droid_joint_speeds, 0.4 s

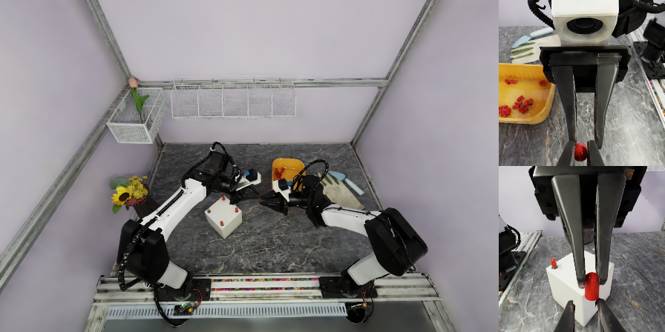R joints 30 89 39 40 -59 -6, 262 5 193, 3 99 -10, 100 -3 -3, 21. L joints -25 87 71 -40 54 50, 268 32 223, -4 -87 -49, -100 5 0, 9. Camera -124 60 877, 63 -1 -78, -2 -100 0

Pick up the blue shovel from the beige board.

[-0.37, -0.26, 0.04, -0.80, -0.14, -0.40, 0.61, 0.15, -0.24, -0.21, -0.05, -0.12, -0.09, 0.96]
